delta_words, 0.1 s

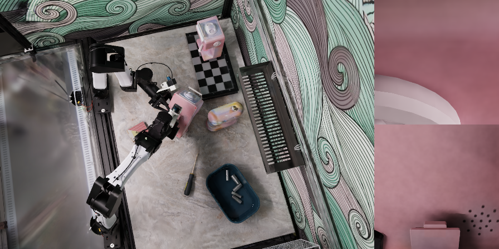R -54 1275 330, 38 73 56, 82 1 -57, 25. L -72 1306 388, 70 13 -70, -39 -75 -53, 47. Camera 1417, 0 97 24, 100 0 0

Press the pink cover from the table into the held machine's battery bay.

R left 4 down 11 near 5 tipnear 2 tipleft 1 close 25 L left 4 down 4 near 3 tipnear 1 cw 1 tipleft 2 close 46
